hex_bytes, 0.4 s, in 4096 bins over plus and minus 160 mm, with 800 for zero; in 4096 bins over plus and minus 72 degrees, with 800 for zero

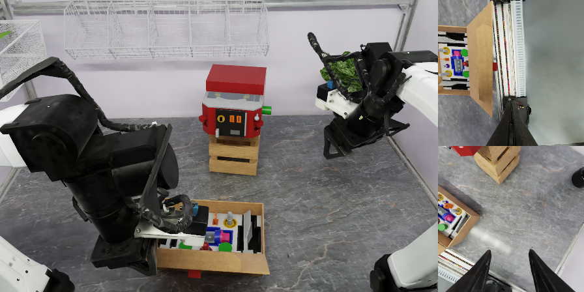R 250 467 636, -22 91 36, 85 0 53, 60. L -103 459 338, 29 96 -2, -4 -1 -100, 0. Camera 678, 0 58 81, 100 0 0

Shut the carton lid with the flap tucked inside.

80080080080080080056C8038058037F57FE802FFF
